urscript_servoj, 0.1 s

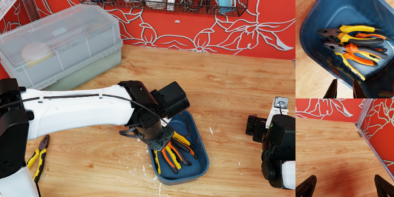R joints 5 83 16 44 22 -4, 356 -341 99, 88 -31 -37, -24 -95 21, 95. L joints -54 99 75 -50 -7 -21, 237 17 108, 25 -12 -96, -53 -85 -3, 27. Camera -109 1 724, 62 7 -78, 13 -99 1
servoj([0.0823, 1.4505, 0.2865, 0.7600, 0.3776, -0.0750]) # right
rq_move(2) # right
servoj([-0.9395, 1.7341, 1.3067, -0.8787, -0.1290, -0.3640]) # left
rq_move(184) # left

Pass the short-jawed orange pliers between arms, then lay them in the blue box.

servoj([-0.9590, 1.7585, 1.3719, -0.9077, -0.0739, -0.1176]) # left
rq_move(183) # left
